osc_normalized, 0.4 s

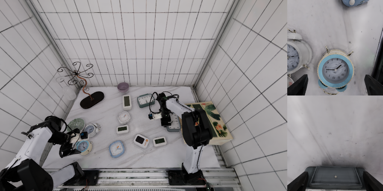R 344 -213 43, 0 -5 -100, 100 4 0, 90. L 160 327 93, 6 -34 -94, -98 -20 1, 91. Camera -54 -59 800, 65 0 -76, 0 -100 0

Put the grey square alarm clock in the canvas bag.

[-0.007, -0.066, -0.054, -0.003, -0.004, 0.000, -0.88, 0.000, 0.000, 0.000, 0.000, 0.000, 0.000, -1.00]
